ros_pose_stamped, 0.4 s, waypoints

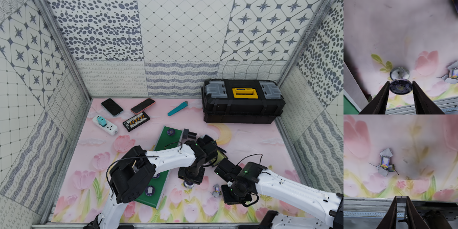R 119 -184 62, 0 0 -100, 7 -100 0, 16. L 212 -27 40, 0 -1 -100, -33 -94 1, 43. Camera -111 59 887, 64 0 -77, 0 -100 0
right_pose: {position: {x: 0.1188, y: -0.1841, z: 0.0619}, orientation: {x: -0.999, y: -0.033, z: 0.002, w: 0.001}}
right_gripper: {position: 0.0155}
left_pose: {position: {x: 0.2122, y: -0.0267, z: 0.0402}, orientation: {x: 0.985, y: -0.170, z: 0.002, w: 0.007}}
left_gripper: {position: 0.0427}

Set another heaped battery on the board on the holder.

right_gripper: {position: 0.0113}
left_pose: {position: {x: 0.2118, y: -0.0262, z: 0.0175}, orientation: {x: 0.985, y: -0.174, z: -0.005, w: -0.003}}
left_gripper: {position: 0.0320}
